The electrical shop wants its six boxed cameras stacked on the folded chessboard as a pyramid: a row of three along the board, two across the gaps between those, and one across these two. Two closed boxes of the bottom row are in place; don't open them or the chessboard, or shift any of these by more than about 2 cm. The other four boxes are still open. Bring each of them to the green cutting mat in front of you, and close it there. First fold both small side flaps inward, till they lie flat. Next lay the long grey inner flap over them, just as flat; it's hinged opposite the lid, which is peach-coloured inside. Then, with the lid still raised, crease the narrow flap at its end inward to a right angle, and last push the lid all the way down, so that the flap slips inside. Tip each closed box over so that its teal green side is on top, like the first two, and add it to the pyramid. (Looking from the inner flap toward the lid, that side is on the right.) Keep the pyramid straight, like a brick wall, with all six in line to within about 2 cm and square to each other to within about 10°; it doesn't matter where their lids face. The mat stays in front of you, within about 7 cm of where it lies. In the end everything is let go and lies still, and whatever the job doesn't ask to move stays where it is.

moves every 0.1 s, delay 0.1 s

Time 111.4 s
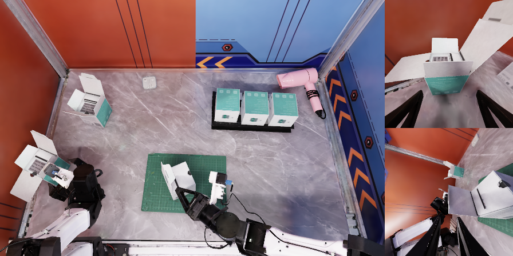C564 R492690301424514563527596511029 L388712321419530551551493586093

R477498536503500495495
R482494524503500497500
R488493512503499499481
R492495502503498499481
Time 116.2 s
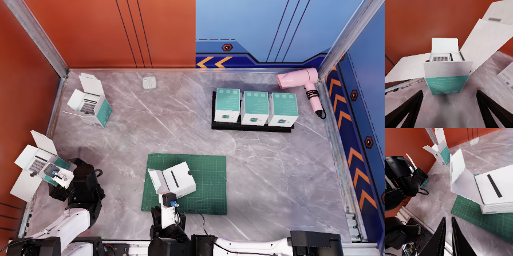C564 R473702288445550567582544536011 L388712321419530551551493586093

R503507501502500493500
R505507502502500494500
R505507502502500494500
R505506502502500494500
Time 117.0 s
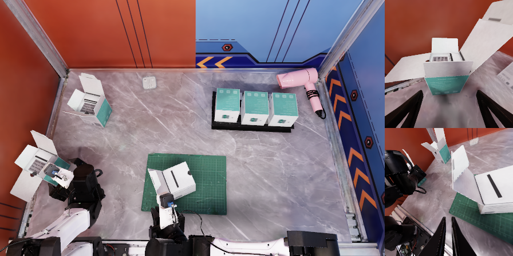C564 R474704288447551568585538537011 L388712321419530551551493586093

hold
hold
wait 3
R492498513500498502500
R485496526499497503500
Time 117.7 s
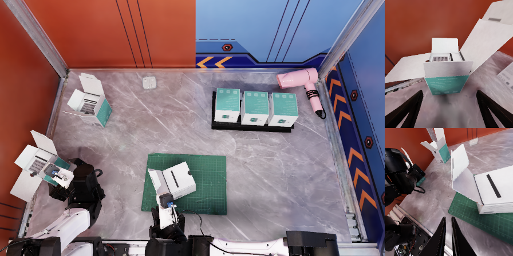C564 R474704288447552568585537537011 L388712321419530551551493586093

R484496524499496503500
R489504524497496499500
R493513519495494494500
R508508517491492488500
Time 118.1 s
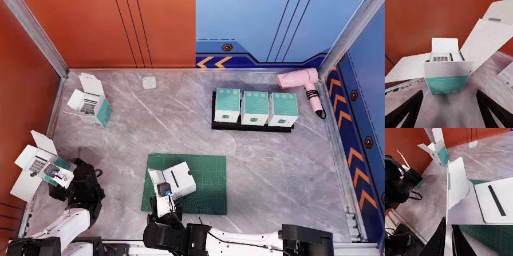C564 R471705297448553567585536538011 L388712321419530551551493586093

R524500516488492483500
R536494515486492481500
R541487514486492483500
R532489508489493489500
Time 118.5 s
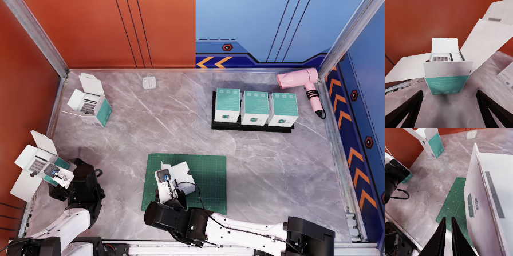C564 R479704305456568559589525537011 L388712321419530551551493586093

R529492504490493490500
R528492502490493490500
R528486505490494491500
R530479509491495492500
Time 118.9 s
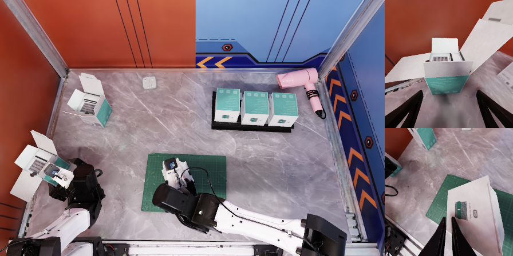C564 R488701309463578551591517539011 L388712321419530551551493586093

R529495508489495490500
R528514507486495486500
R522520502488495488500
R516525504487497487500
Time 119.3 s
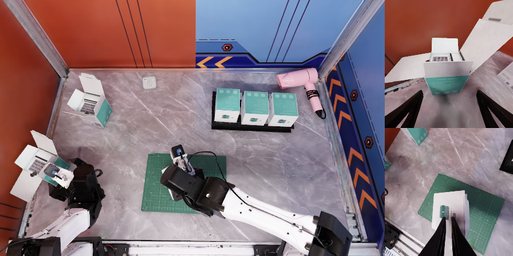C564 R495701314470584545592511539011 L388712321419530551551493586093

R513526505486498487500
R509520509488499490500
R509517508490500492500
R508515502492500496500
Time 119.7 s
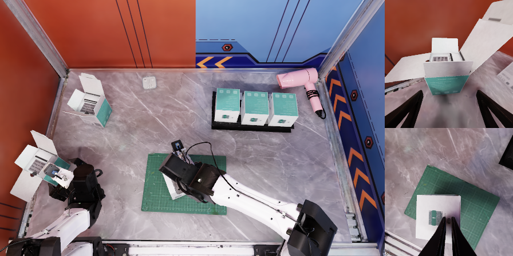C564 R498707318481591537592504538011 L388712321419530551551493586093

R507515500493500498500
R504509498495500499500
R502507496496499499500
R506505490490501495506
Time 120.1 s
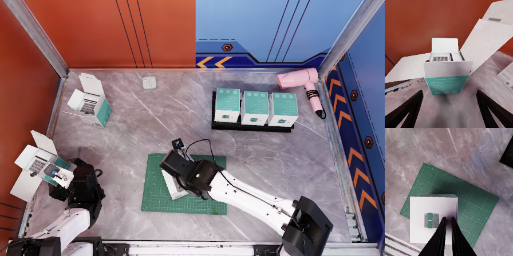C564 R498708318481592536592504539011 L388712321419530551551493586093

R509502484483502492506
R512499478478502489518
R516498473476502487514
R514498476474503487540
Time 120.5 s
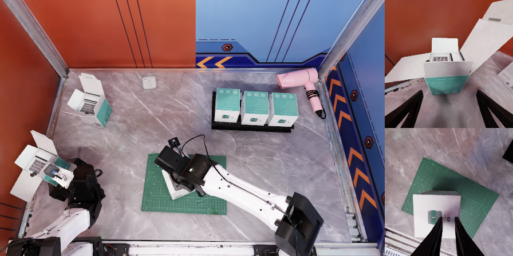C564 R497706316488596525592501539029 L388712321419530551551493586093

R510498480473503488533
R504500487479503491540
R503502489484502494533
R503502490489501496522
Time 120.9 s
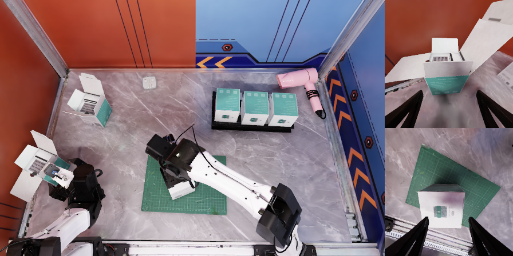C564 R495704315495599510592501538087 L388712321419530551551493586093

R501501492491501497506
R499501495493501498500
R499502496493501499500
R499503496494501499500
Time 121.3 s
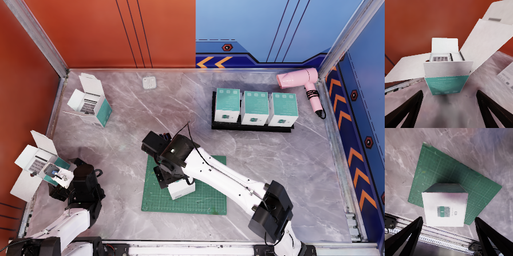C564 R493703316496600508592501538093 L388712321419530551551493586093

R498502496494501499500
R499502496494501499500
R501503495494501499500
R504504493494501499500
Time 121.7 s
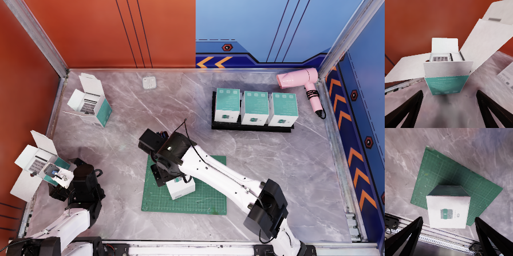C564 R491703317496600507592501538093 L388712321419530551551493586093

R505504493494501499500
R504504493494501499500
R504504493495501499500
R504504495495501499500
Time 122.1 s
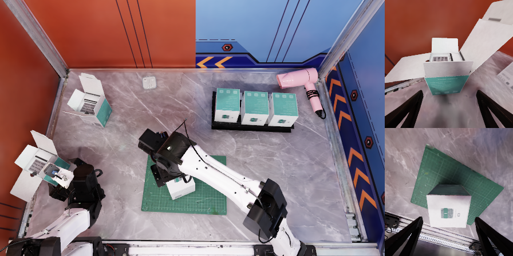C564 R491703316496600505592502538093 L388712321419530551551493586093

R503503497497501499500
R503503499
R502502500
hold
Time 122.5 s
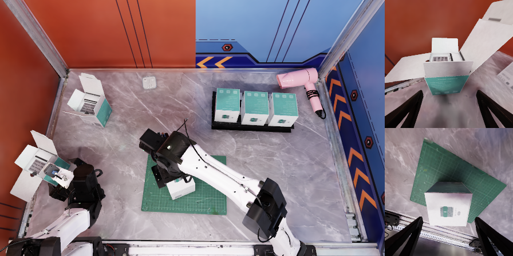C564 R492703315497600502592502538093 L388712321419530551551493586093

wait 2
R500507498499499498500
R499514497498499497500
R499514497498499497500
R499510497498499498500
R499505497
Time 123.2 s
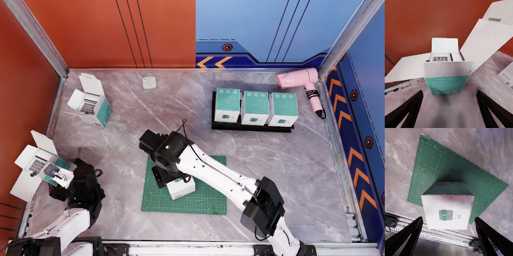C564 R492707315499600500593501538093 L388712321419530551551493586093

R499502497
R499501498
R499501498
R499505498500499499500
R499509498499499498500
R494512502500500500500
R487513505500500503500
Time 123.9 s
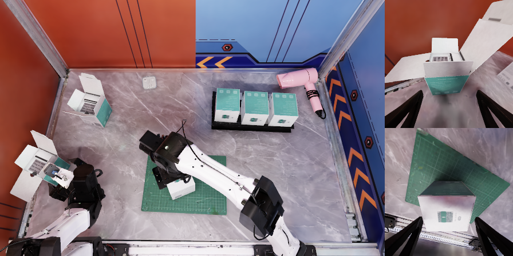C564 R492708315501600499593500538093 L388712321419530551551493586093

R491519505500502504500
R497525504499503505500
R502520501499503502500
R502507501500502502500
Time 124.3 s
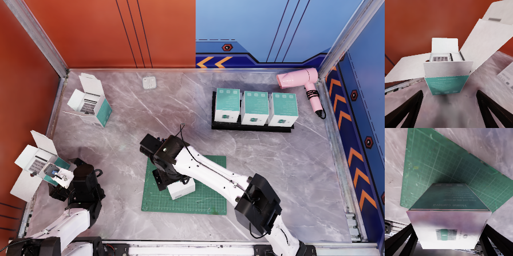C564 R493718313502600495593500537093 L388712321419530551551493586093

R497493505502502504500
R498492505502502503500
R499492504502502503482
R500492504502502503482
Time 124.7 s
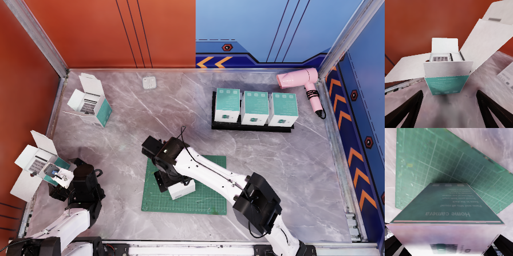C564 R492718314501600495593501537086 L388712321419530551551493586093

R500492504502502502489
R501492503502502502493
R505490500501502500494
R509489497499501498494
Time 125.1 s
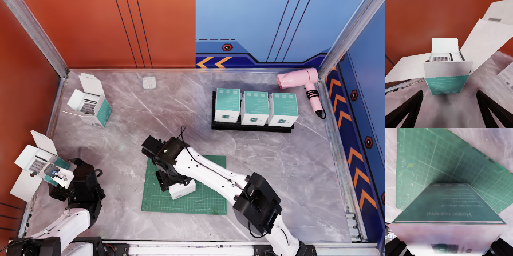C564 R492718314501600495593501537081 L388712321419530551551493586093

R504476500501501500504
R499463504502501502500
R497463505503501503500
R496471505503501503500
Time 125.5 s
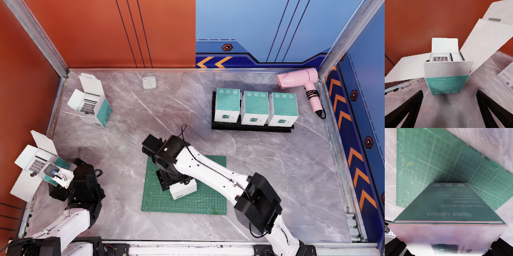C564 R492712315499600496593502536081 L388712321419530551551493586093

R501485501
R504489499
R501489500
R500490502
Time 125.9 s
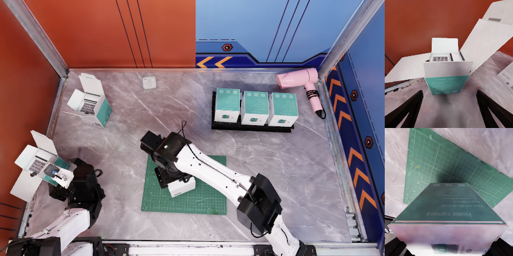C564 R492711314500600496593501536081 L388712321419530551551493586093

R499490502
R499492502
R500495501
R500496501
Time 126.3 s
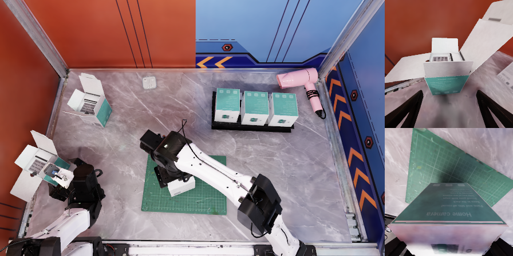C564 R492709314499600496593502536081 L388712321419530551551493586093

R501497501
R500497501
R500498501
R500498501
R500498501
R500498500
R500498500
R499498500
hold
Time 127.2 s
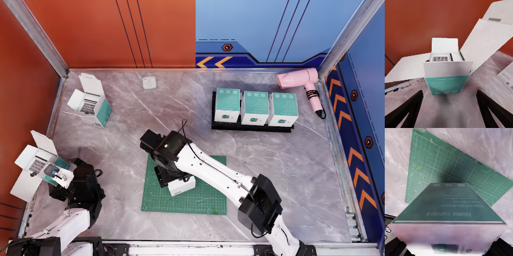C564 R492709315499600497593502535081 L388712321419530551551493586093

hold
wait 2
R503497508507501502500
R506494516513502504500
R510491522518503505500
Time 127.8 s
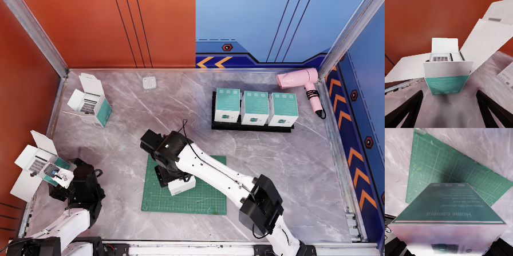C564 R493708315498600501594501535081 L388712321419530551551493586093

R509488528521504506500
R516487530524505506500
R523487528526505505500
R531485527527506504500
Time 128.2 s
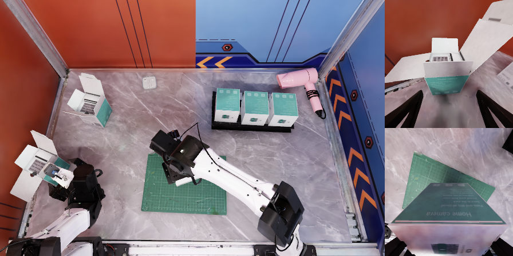C564 R501704320495598520595498532081 L388712321419530551551493586093

R531481529529506505500
R529479532530506506500
R529480533530505506500
R530482532530505505500
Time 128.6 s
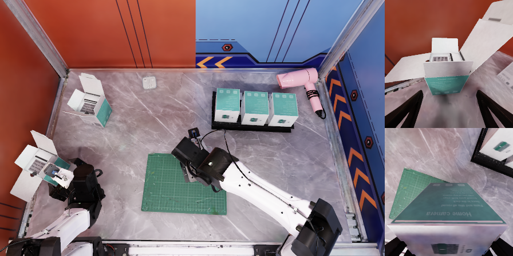C564 R514699323493590543597495525081 L388712321419530551551493586093

R532483531529505504500
R532483531529504504500
R532481531530504505500
R517483527524503504500
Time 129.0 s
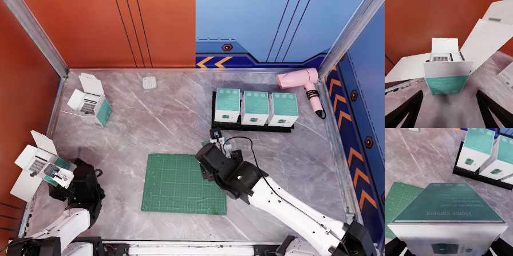C564 R529696327494578562598493518081 L388712321419530551551493586093

R516480528525503505500
R518478531527503505500
R515483526523502505500
R521478527525503505500
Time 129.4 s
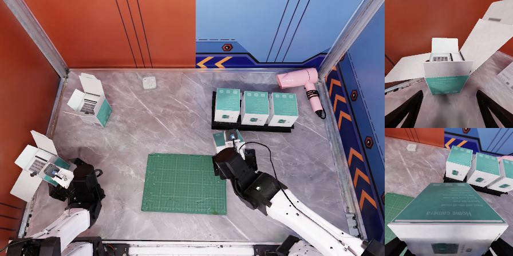C564 R538695330495567574599492514081 L388712321419530551551493586093

R520472530529503506500
R514475526525502506500
R518471526527502506500
R519466528530502507500
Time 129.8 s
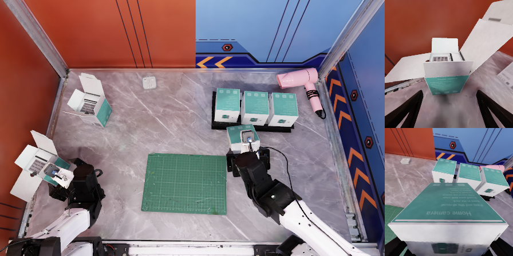C564 R547693334496553584599492509081 L388712321419530551551493586093

R514469523526501507500
R517465524528501507500
R517460524531499508500
R519461523532499508500
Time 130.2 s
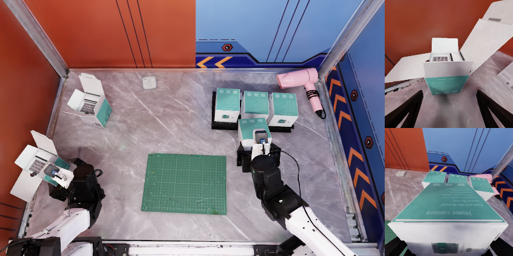C564 R556691338500538593600494503081 L388712321419530551551493586093

R518460520531500507500
R511456518530498506500
R510455517530497506500
R512468516524498505500
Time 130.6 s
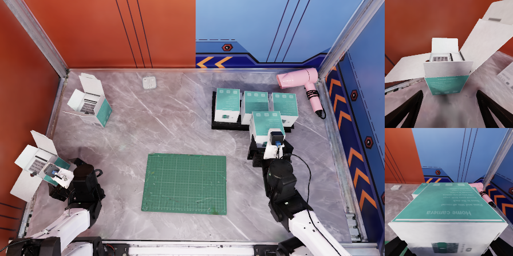C564 R566687342503520598600498497081 L388712321419530551551493586093

R510479513519499503500
R507484510515499502500
R504485508514498501500
R504484508513498501500
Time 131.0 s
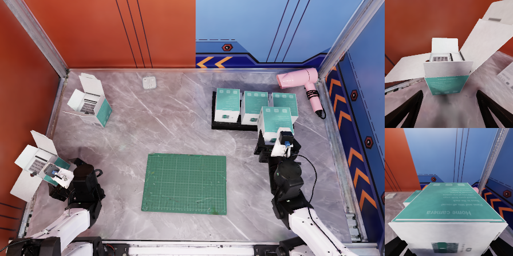C564 R571688344507513599600499494081 L388712321419530551551493586093

R503485507512498501500
R501485506511498500500
R501486506511498500500
R501488506510498500500
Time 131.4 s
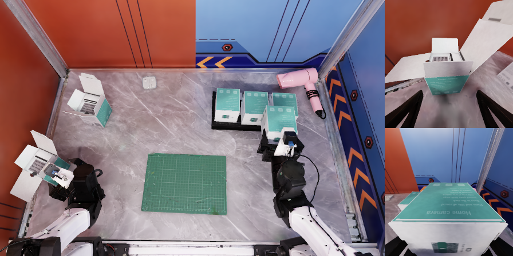C564 R574688345508511599600500492081 L388712321419530551551493586093

R502489506510499500500
R499487504510498500500
R496485504510497500500
R495484503510497500500
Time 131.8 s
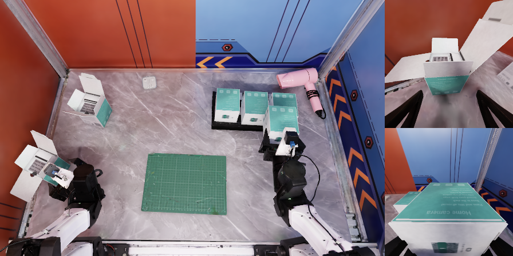C564 R575690346509511599600500491081 L388712321419530551551493586093

R495484504510497500500
R495485503509497500500
R495486503509497500500
R496486502508498500500
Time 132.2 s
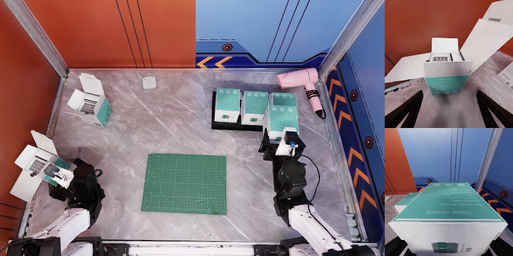C564 R575690346508510599600499492081 L388712321419530551551493586093

R498484502509499501500
R499482502509499501500
R499483501508499501500
R500487500506500501500
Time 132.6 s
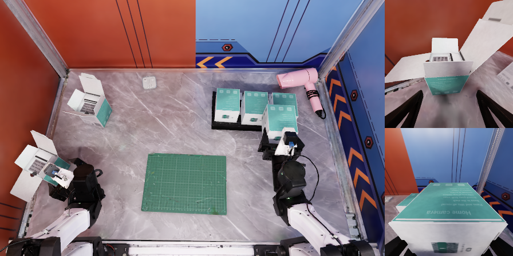C564 R574688347506505600600499494081 L388712321419530551551493586093

R500491500503500501500
R500496500
hold
hold
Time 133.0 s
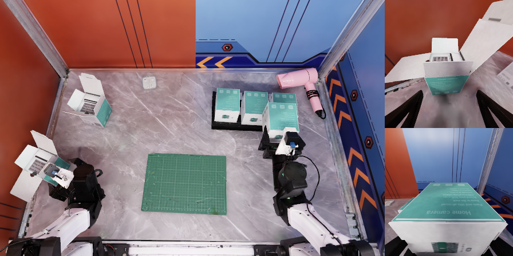C564 R574686347506502600600500494081 L388712321419530551551493586093

R501496512502500501500
R501492524505499501500
R502495536504499501500
R502494542503499500500
R501491542504499500500
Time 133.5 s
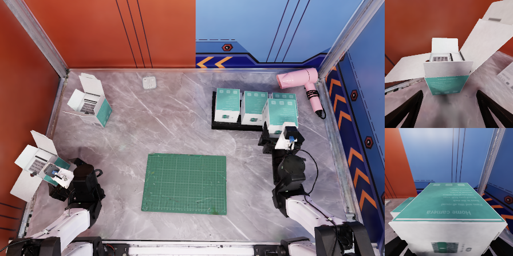C564 R576689355507504600600500493081 L388712321419530551551493586093

R501490542504499500500
R501494542502499500500
R501499541500499500500
R501498539501500500500
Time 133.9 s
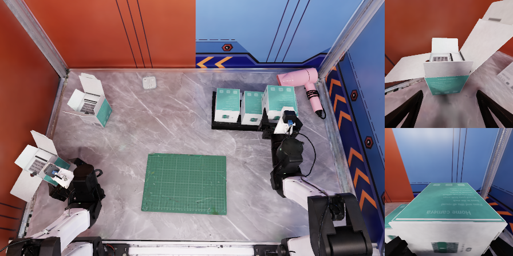C564 R577688368507502600600500493081 L388712321419530551551493586093

R502499537
R502502526502500500500
R502502517503500500500
R501509507502500500500
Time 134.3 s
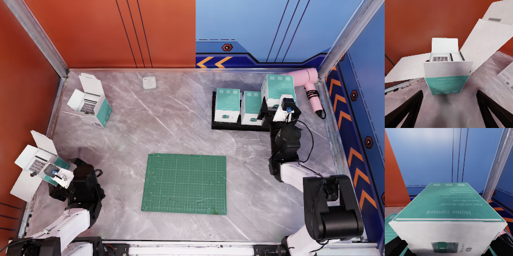C564 R578689376508502600600500492081 L388712321419530551551493586093

R500512503500500500500
R499510502
R500510501
R500515501
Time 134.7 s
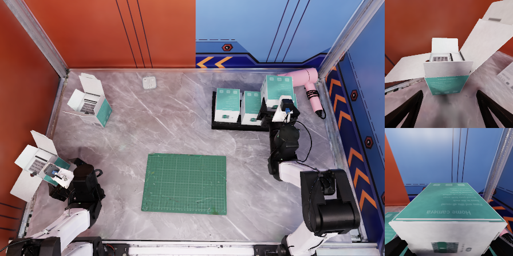C564 R578691377508501600600500492081 L388712321419530551551493586093

R499520501498500500500
R499518500497500500514
R500513499497500500513
R500508499499500500509
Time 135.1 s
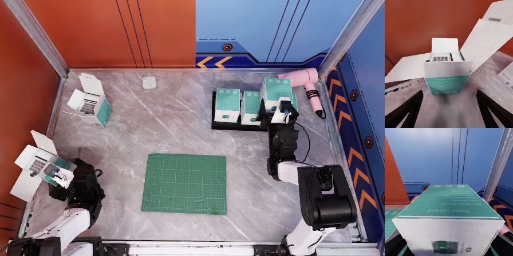C564 R578692377508499600600501492093 L388712321419530551551493586093

R499514499495500500500
R500520500493500500500
R499524500491500499500
R498523493491499499500
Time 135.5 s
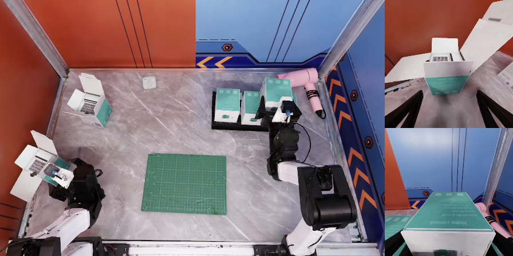C564 R578690377508495600600501492093 L388712321419530551551493586093

R496521487491498499500
R495518481492498500500
R495506479495498500500
R496497479
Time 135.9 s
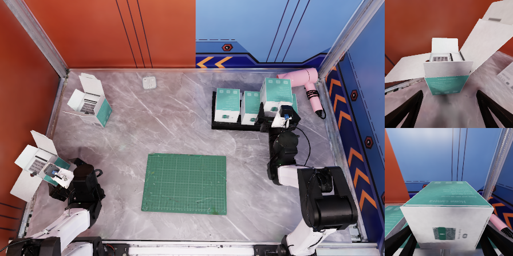C564 R578695372507502600600500493093 L388712321419530551551493586093

R495496479
R495498480
R495499483
R495498486498498500500
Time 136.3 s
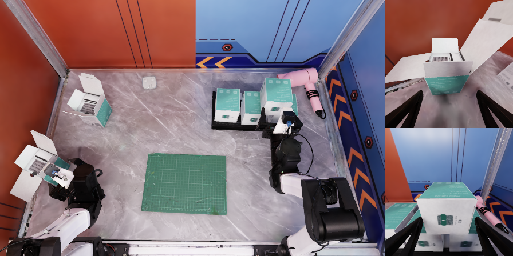C564 R578693366507501600600500493093 L388712321419530551551493586093

R495500488
R495502489
R495503489497498500500
R494502490
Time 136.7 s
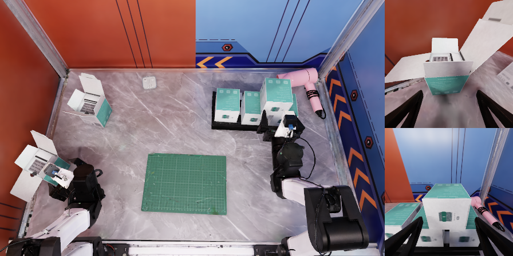C564 R578691363507500600600501493093 L388712321419530551551493586093

R494502491
R494504494
R494506496497498500500
R494507497497498500500
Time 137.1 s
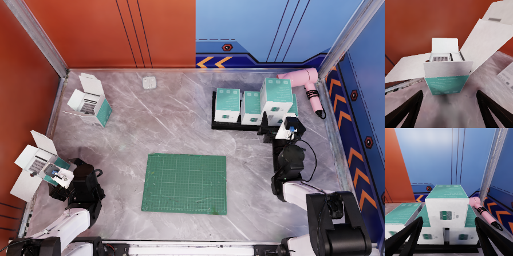C564 R577689362506499600600501494093 L388712321419530551551493586093

R495507497497498500500
R495507497497498500500
R495506498497498500500
R495505498
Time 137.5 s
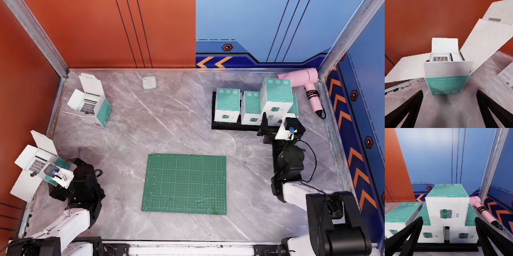C564 R577691361505501600600500495093 L388712321419530551551493586093

R497503499
R498501499
hold
hold
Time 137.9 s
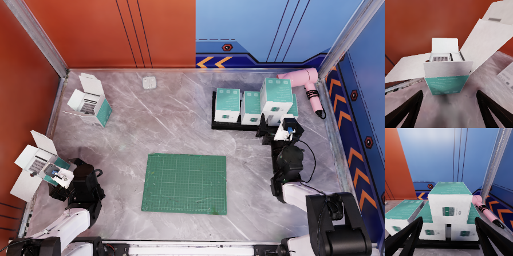C564 R576691361504502600600500495093 L388712321419530551551493586093

hold
hold
R498499488497496498500 L492509504495496499500
R496498476493491495500 L483519507490493499500
R493496467490486493500 L484517507491493499500
